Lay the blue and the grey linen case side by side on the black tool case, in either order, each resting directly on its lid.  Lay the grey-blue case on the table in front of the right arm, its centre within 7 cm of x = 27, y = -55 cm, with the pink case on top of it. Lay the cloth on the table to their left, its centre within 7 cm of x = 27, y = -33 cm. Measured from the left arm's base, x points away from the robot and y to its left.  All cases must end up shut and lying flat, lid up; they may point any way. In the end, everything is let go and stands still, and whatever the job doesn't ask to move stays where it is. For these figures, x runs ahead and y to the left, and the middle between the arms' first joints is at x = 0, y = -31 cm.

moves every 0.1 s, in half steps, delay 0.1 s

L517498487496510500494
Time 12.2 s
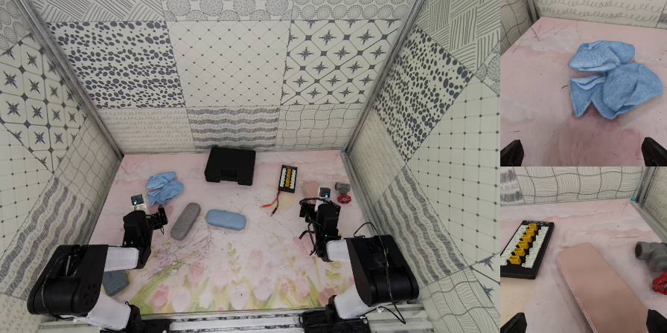C552 R568705370514539591599497487092 L402708362473542587596502529092

L531498475492520498494
L550496460488532497500
L562498453484542497500
L572506447480548499500
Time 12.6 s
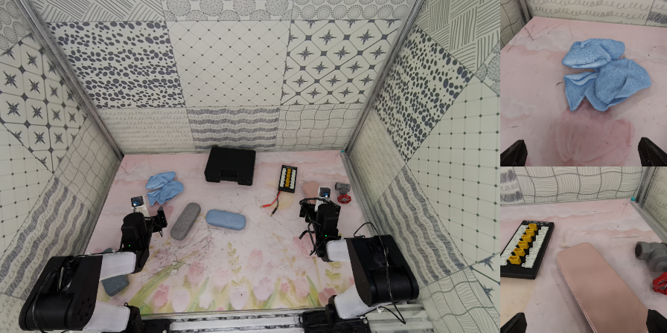C552 R568705370514539591599497487092 L405706358480543588598501522087

L579514443476550499500
L581520440472552501500
L581522436470552501500
L579526435470552503500
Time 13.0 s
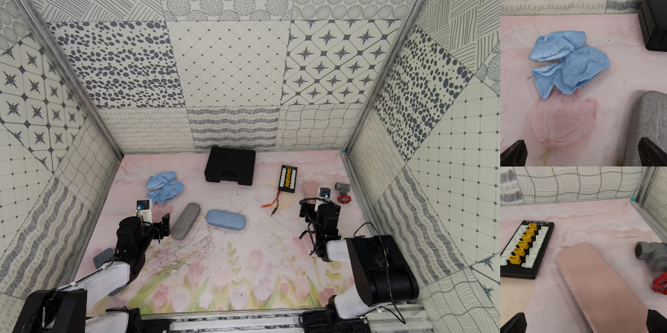C552 R568705370514539591599497487092 L415704352499549587600501501087

L575528437472550503500
L558526451476540501500
L552524464480536501500
L547520474484534501500
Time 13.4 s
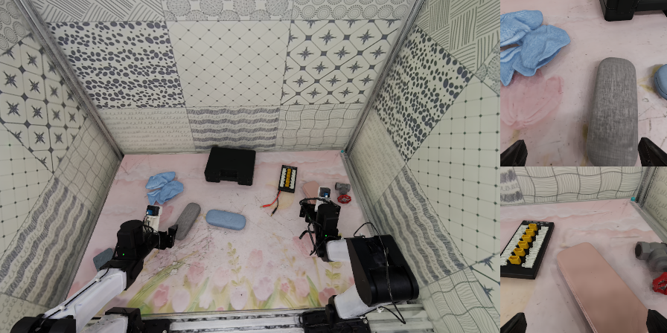C552 R568705370514539591599497487092 L424706344516558580598501480087

L547512482488532501500
L534504492492524502500
L526504499496518500500
L520506505498512500500
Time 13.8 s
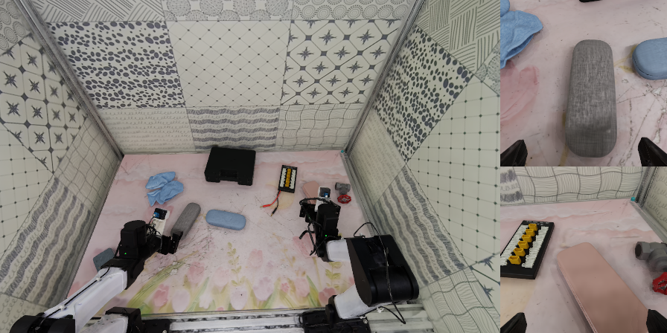C552 R568705370514539591599497487092 L429709341524563574595500469087

L520508509500508500500
L521504513502506498500
L517500517506506498500
L513500519506502498500
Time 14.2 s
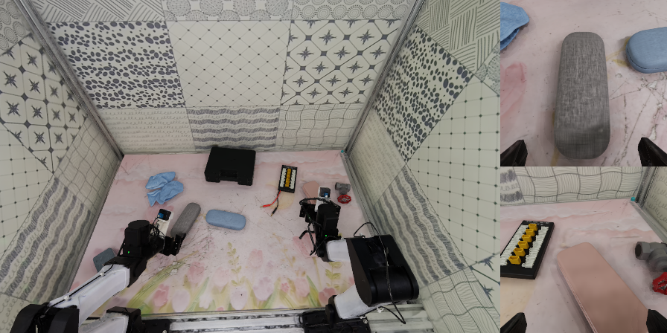C552 R568705370514539591599497487092 L431712341526565571594500466087

L509498514
L508496510
L504494508
L502496504
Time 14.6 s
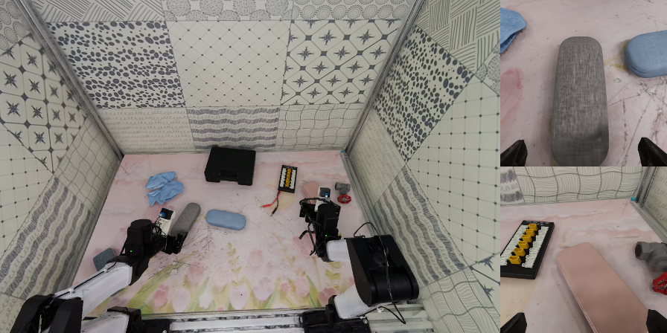C552 R568705370514539591599497487092 L432712343527564572594500465087

hold
hold
hold
hold
hold
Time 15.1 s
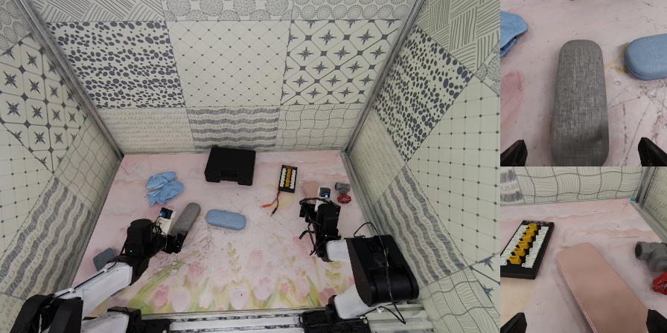C552 R568705370514539591599497487092 L432712343527563573594500465087

hold
L503514516
L509526532
L510536542
L512520549506500500500
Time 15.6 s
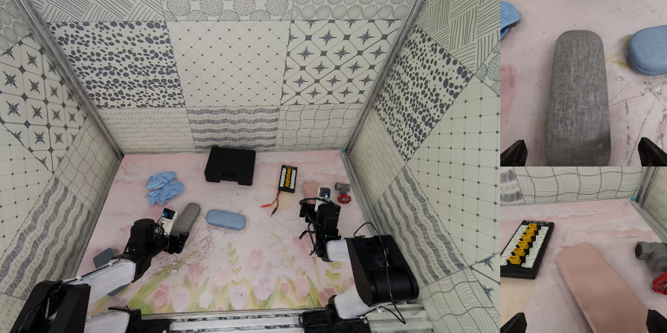C552 R568705370514539591599497487092 L433718344527567570594499465087

L510502552512500499500
L510492548514500499500
L508494540512500499500
L507496532510500498500
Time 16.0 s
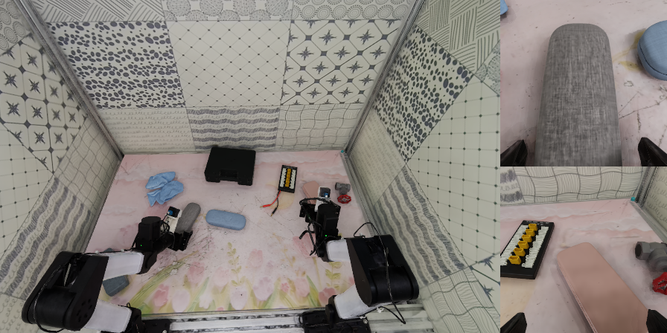C552 R568705370514539591599497487092 L435722349527567570593499464087

L505498528508500498500
L505498526508500500500
L505498526506500500500
L507500526506500500500
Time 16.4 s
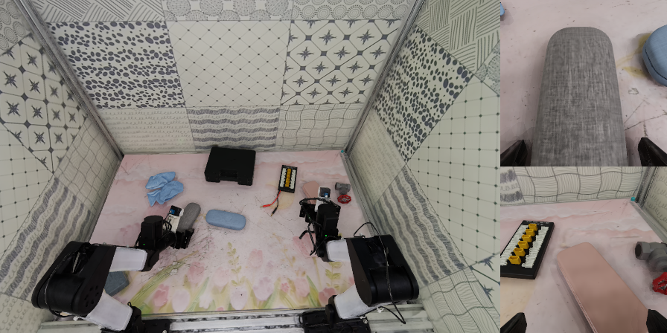C552 R568705370514539591599497487092 L435724351527565570593499464087

L505498522
L503496516
L501490512
L499490512
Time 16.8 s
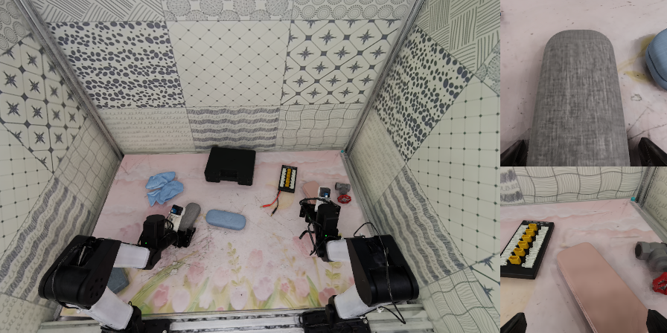C552 R568705370514539591599497487092 L436725353527565571593500464087

L500492510
L500492510
L500494508
L500496504
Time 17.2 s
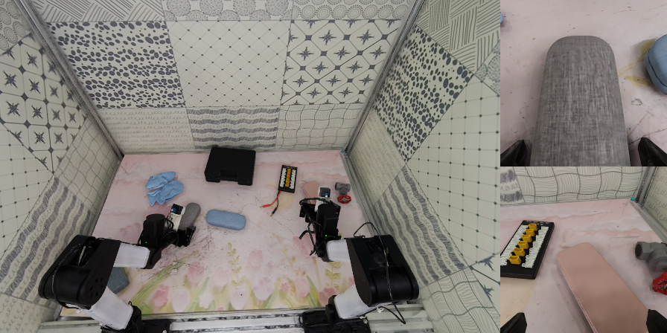C552 R568705370514539591599497487092 L436724354527564572593500464087

hold
hold
hold
R478500497498486500494 L500500500500500500460
R456500492496474500494 L500500500500500500460
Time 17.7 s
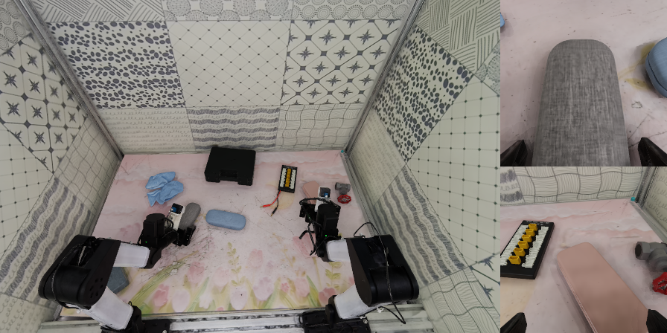C552 R568706370513539591599497487091 L436724354527564572593500464077

R433498487494460500500 L500500500500500500460
R417496482494450500500 L500500500500500500460
R409500480492444500500 L500478500500500500460
R405504478490442500500 L500456500500500500460
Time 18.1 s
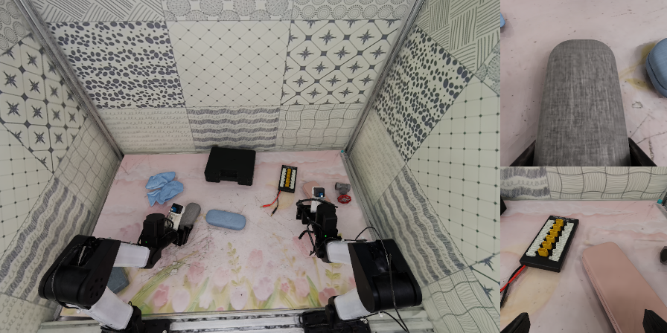C552 R559705369498540591600497503087 L436724354527564572593500464062

R403506476490440498500 L502430504
R401500478492440498500 L504410510
R401492482494440498500 L513416525500498500490
R401486486496440500500 L519434531496494500490
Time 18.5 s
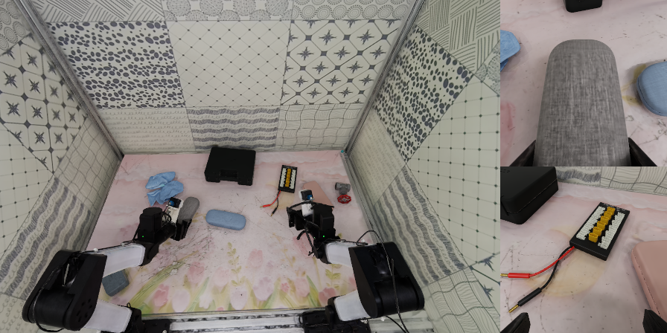C552 R546707365474547585595498530087 L436713357527562574594501465062

R401484484498440500500 L526458541492492500490
R403488480496440498500 L528470549492488500490
R403496478494440496500 L527480559494486500490
R403502476492440496500 L527482563494486500490
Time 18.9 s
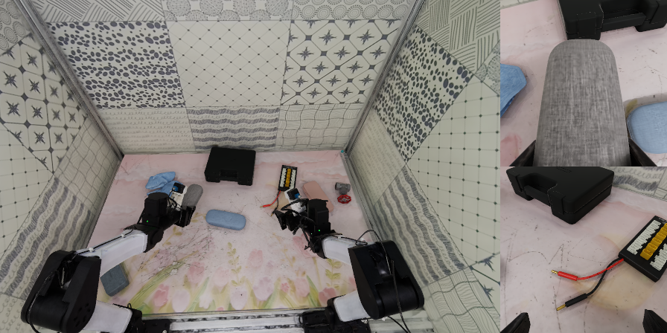C552 R533705364452547574583498555087 L441704365525562574594501467062

R405506474490440496500 L525478565496486500490
R407506470490438496500 L527472569498484500490
R409504470492438496500 L529470569500486500490
R409506466492438494500 L529472567498486500490
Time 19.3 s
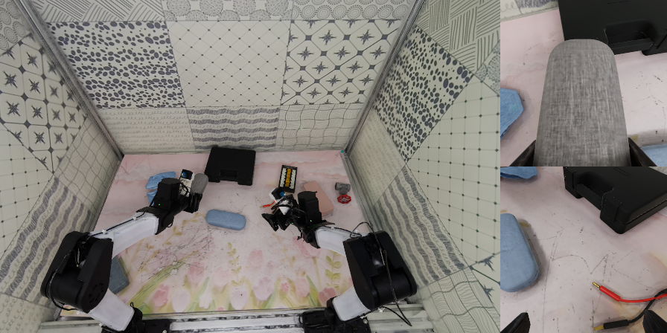C552 R519705362435551556565498576087 L447701377521563575596500472062

R408508464492440494500 L527474567498486500490
R408510462490440494500 L525474567498484500490
R413518466490442494500 L527476567498484502490
R419526468490446494500 L527476565498484502490
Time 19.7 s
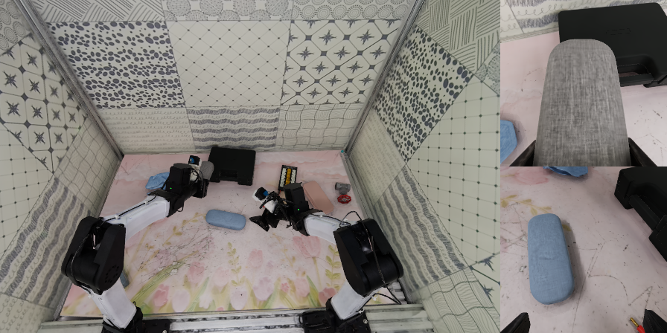C552 R504705360424554535541498591087 L452696389517563576597500478062

R431538473492460496500 L527476565496486502490
R439546475492474498500 L527476563496486502490
R461532480494486500500 L525478563496486502490
R476514491498492502500 L525480561496486502490
